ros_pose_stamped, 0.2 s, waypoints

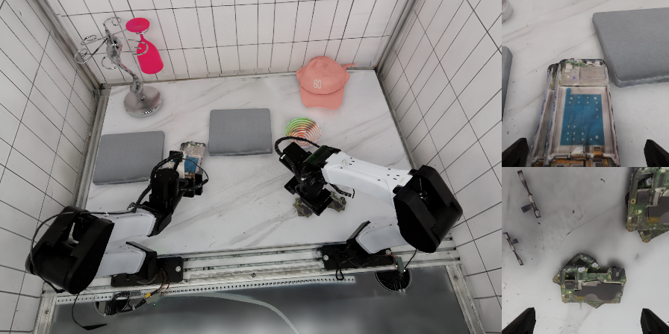R 167 -174 53, 1 -2 -100, -75 -66 0, 82. L 295 194 58, 84 -19 -51, -22 -98 0, 92. Camera -161 7 901, 47 -2 -88, -8 -100 -1
right_pose: {position: {x: 0.1666, y: -0.1744, z: 0.0528}, orientation: {x: 0.911, y: -0.412, z: 0.010, w: 0.007}}
right_gripper: {position: 0.0820}
left_pose: {position: {x: 0.2953, y: 0.1940, z: 0.0578}, orientation: {x: 0.863, y: -0.095, z: 0.493, w: 0.057}}
left_gripper: {position: 0.0916}

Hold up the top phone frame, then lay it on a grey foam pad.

right_pose: {position: {x: 0.1642, y: -0.1776, z: 0.0487}, orientation: {x: 0.910, y: -0.415, z: 0.009, w: 0.006}}
right_gripper: {position: 0.0830}
left_pose: {position: {x: 0.2985, y: 0.1957, z: 0.0599}, orientation: {x: 0.862, y: -0.091, z: 0.496, w: 0.058}}
left_gripper: {position: 0.0925}
